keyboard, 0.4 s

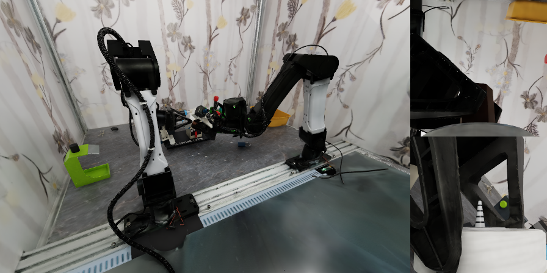R -39 284 620, -88 16 46, 27 -62 73, 19. L -74 257 615, 93 19 31, -33 11 94, 63. Camera 430, 0 48 88, 100 0 0

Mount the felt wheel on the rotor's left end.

R> f1 w1 x19 L> r1 x41
